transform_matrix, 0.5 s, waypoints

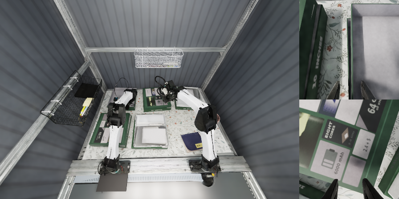R 493 -84 123, 39 18 -90, 41 -91 0, 37. L 464 330 52, 2 64 -77, 100 -3 0, 29. Camera -46 68 798, 63 0 -78, -1 -100 -1
right matrix: 0.826 0.410 0.387 0.493 0.369 -0.912 0.178 -0.084 0.426 -0.005 -0.905 0.123; gripper: 0.037
left matrix: 0.027 0.999 0.022 0.464 0.766 -0.035 0.641 0.330 0.642 -0.001 -0.767 0.052; gripper: 0.029

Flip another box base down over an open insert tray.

right matrix: 0.832 0.400 0.385 0.491 0.346 -0.916 0.203 -0.087 0.434 -0.036 -0.900 0.129; gripper: 0.062
left matrix: 0.027 0.999 0.023 0.465 0.767 -0.036 0.641 0.330 0.641 0.000 -0.767 0.052; gripper: 0.000
